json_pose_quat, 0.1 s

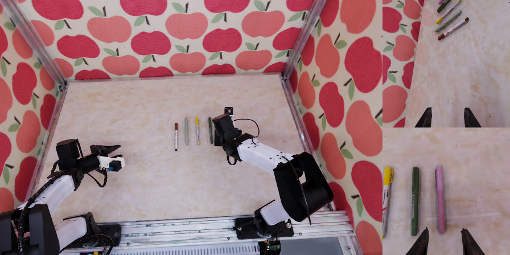R 352 -207 82, 67 -10 -74, -10 -99 4, 39. L 282 221 102, 58 -67 -45, -64 -4 -76, 36. Camera -137 -44 913, 53 -2 -84, -5 -100 -1
{"right": {"position": [0.352, -0.207, 0.082], "rotation": [0.036, 0.931, -0.041, 0.360], "gripper": 0.039}, "left": {"position": [0.282, 0.221, 0.102], "rotation": [0.045, -0.499, 0.691, -0.520], "gripper": 0.036}}

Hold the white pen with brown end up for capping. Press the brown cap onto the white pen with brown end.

{"right": {"position": [0.349, -0.265, 0.096], "rotation": [0.004, 0.927, -0.002, 0.374], "gripper": 0.040}, "left": {"rotation": [0.046, -0.499, 0.691, -0.521]}}
